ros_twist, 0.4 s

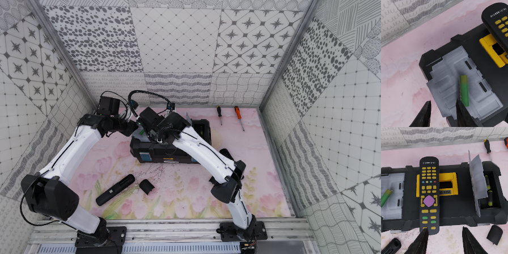R 341 -1 294, 62 -7 -78, -11 -99 0, 41. L 422 188 237, 55 -27 -79, -53 -84 -8, 29. Camera -86 -51 896, 60 -4 -80, -3 -100 2

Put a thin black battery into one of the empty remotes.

right_twist: {linear: {x: -0.047, y: -0.097, z: 0.017}, angular: {x: 0.00, y: 0.10, z: -0.05}}
right_gripper: {position: 0.016}
left_twist: {linear: {x: 0.000, y: 0.000, z: 0.000}, angular: {x: 0.00, y: 0.00, z: 0.00}}
left_gripper: {position: 0.028}
